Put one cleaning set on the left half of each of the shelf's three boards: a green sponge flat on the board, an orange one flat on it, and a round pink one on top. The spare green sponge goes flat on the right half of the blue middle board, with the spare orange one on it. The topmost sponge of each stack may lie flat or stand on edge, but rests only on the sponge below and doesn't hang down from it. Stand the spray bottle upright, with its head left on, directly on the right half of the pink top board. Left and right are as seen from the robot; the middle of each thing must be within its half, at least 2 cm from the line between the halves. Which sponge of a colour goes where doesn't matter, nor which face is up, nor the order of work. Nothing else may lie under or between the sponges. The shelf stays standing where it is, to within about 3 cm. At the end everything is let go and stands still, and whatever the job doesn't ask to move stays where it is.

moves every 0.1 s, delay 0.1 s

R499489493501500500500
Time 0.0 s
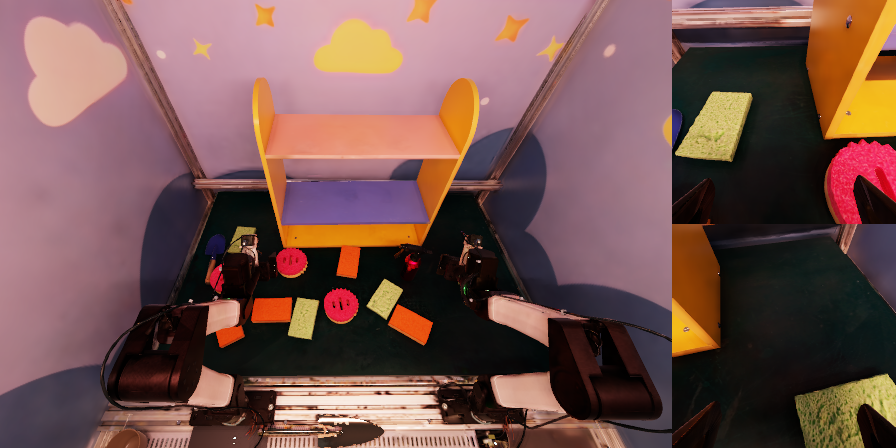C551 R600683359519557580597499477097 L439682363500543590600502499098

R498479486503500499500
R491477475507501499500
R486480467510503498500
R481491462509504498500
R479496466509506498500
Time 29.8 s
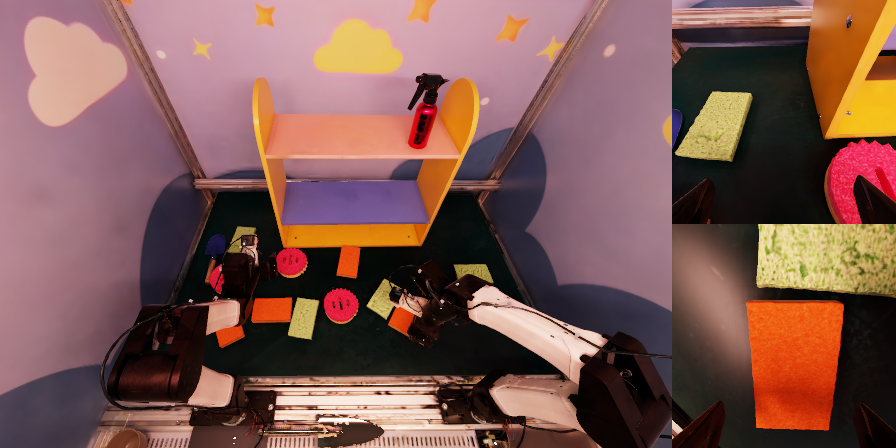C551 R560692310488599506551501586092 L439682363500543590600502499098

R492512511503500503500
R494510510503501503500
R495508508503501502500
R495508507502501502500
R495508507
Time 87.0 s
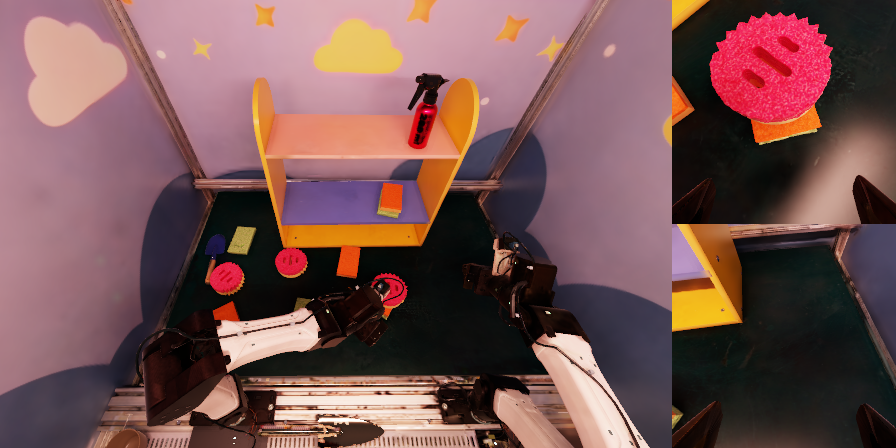C551 R601659337511562577599500486096 L524684316547575546567503426096

L512488507524484473500
L512487508522484474500
L512485511517486478500
L511486514513488482500
L510485516511490485500
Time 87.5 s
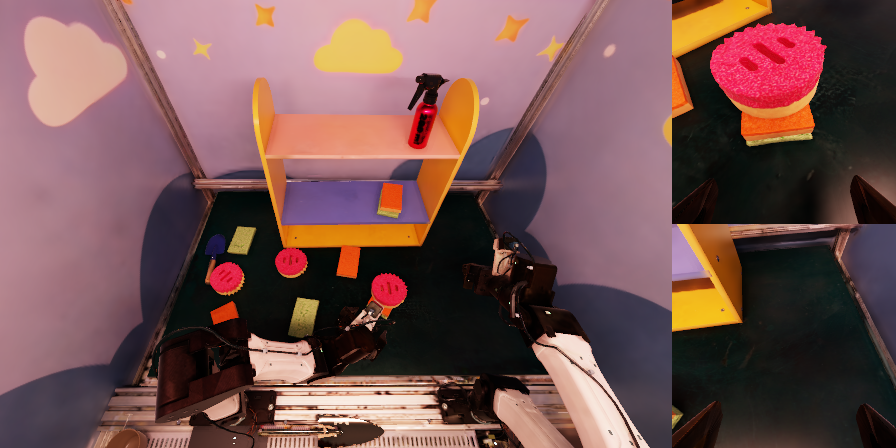C551 R601659337511562577599500486096 L526689313554554565576504435094

L509490514509492488500
L506496510507494491500
L505497508506495492500
L505498508506495493500
L505498507506496493500
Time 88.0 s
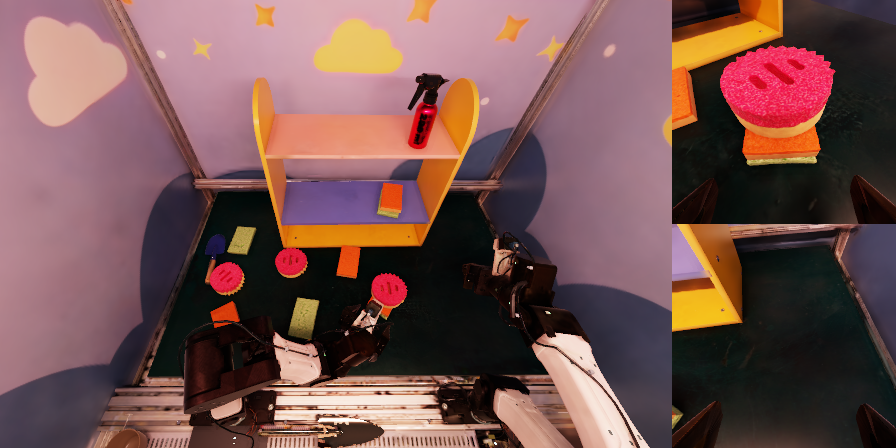C551 R601659337511562577599500486096 L528690316554544572580502440094

L504497506505496494500
L503495505504497495500
L502493504503497496500
L502493504503498497500
L501495504503498498500
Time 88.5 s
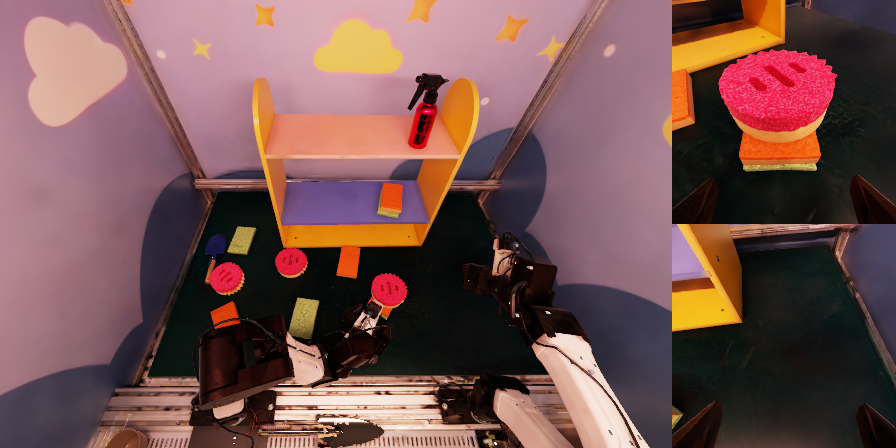C551 R601659337511562577599500486096 L529690317554540574581500441094

L501495504502498498500
L501497503502498498500
L501498502
L501499501
L501498500
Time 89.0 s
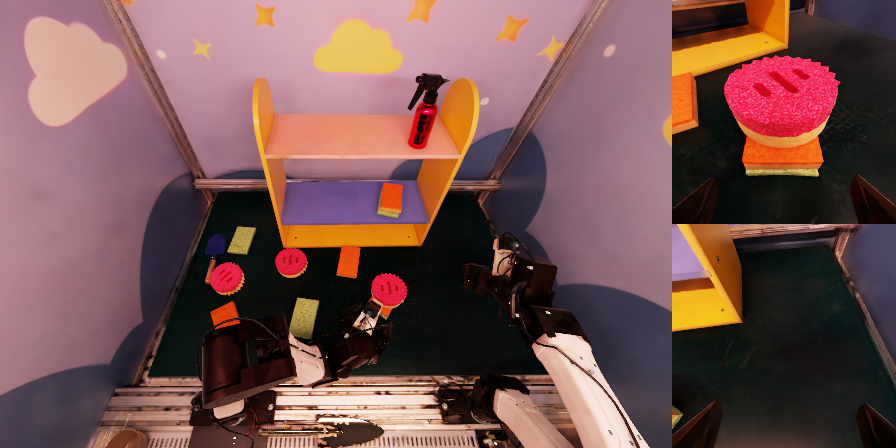C551 R601659337511562577599500486096 L529690318553538576582500443094

L501498500
hold
hold
L507506508
L511512514
L514515518
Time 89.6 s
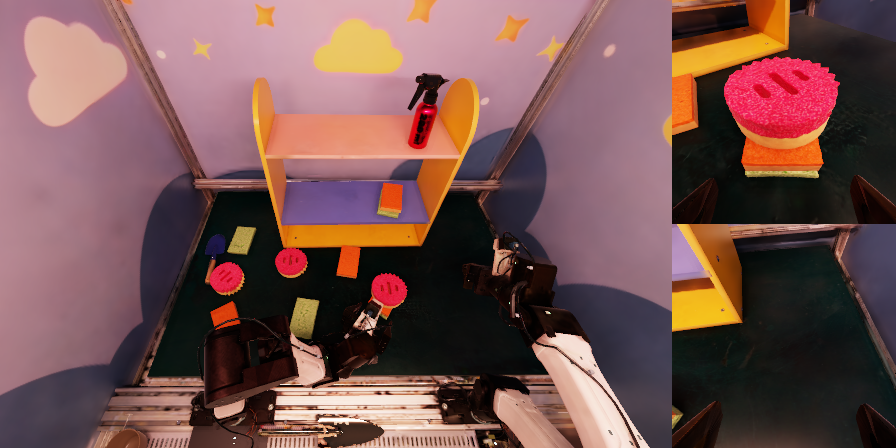C551 R601659337511562577599500486096 L530690318553537576582500443094

L513513517
L512507514500502498500
L512504511500503498500
L511504509500503498500
L509503508500503498500
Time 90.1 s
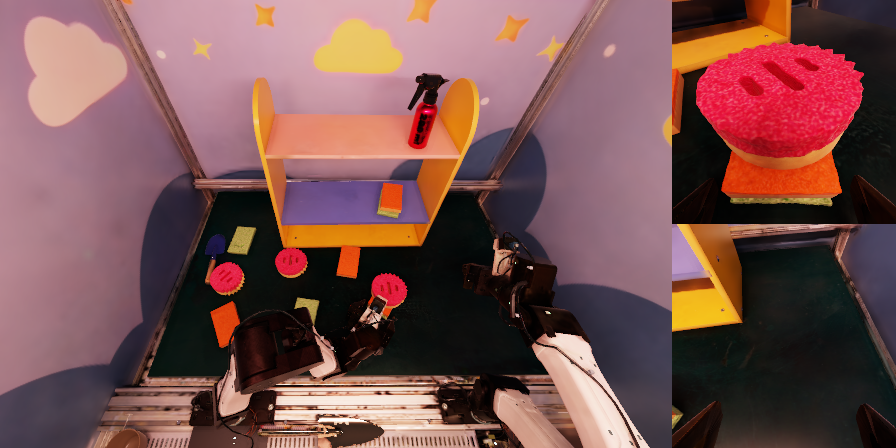C551 R601659337511562577599500486096 L533696324552538577583501444094

L508504507499503498500
L507504507
L508504507
L508504506
L506503504
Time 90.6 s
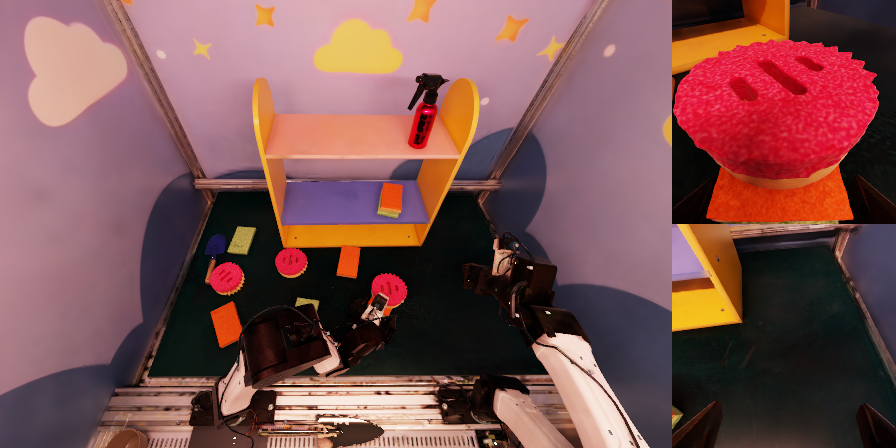C551 R601659337511562577599500486096 L535698326553537576582501443094

L504501503
L503499503
L503499502
L503499502
L503499502
L503500502
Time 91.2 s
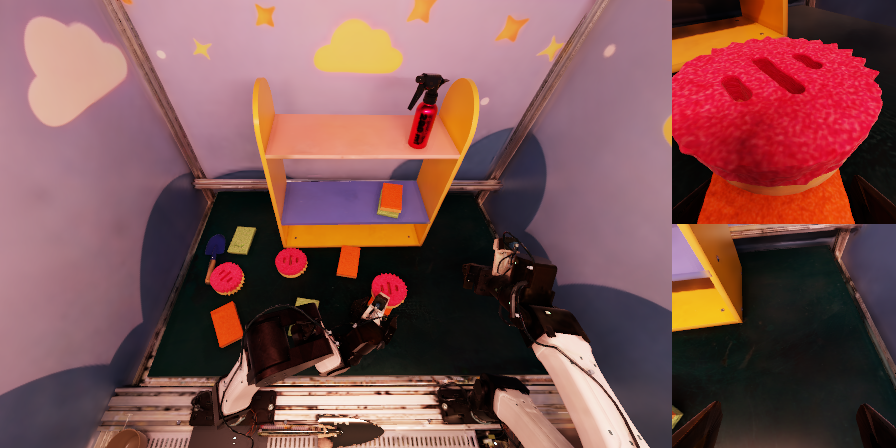C551 R601659337511562577599500486096 L536699326553537576582500442094

L502500501
hold
hold
hold
hold
